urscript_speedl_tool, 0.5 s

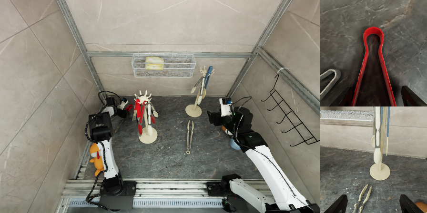R 312 572 445, -19 39 90, 98 2 20, 74. L -286 867 660, 31 78 54, 88 -3 -47, 69. Camera 885, 1 77 64, 100 -1 0

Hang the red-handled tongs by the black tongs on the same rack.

speedl(in_tool([0.000, -0.001, -0.001, -0.01, 0.00, 0.01]), a=5) # right
rq_move(54) # right
speedl(in_tool([0.001, 0.001, 0.001, 0.00, 0.00, 0.00]), a=5) # left
rq_move(67) # left
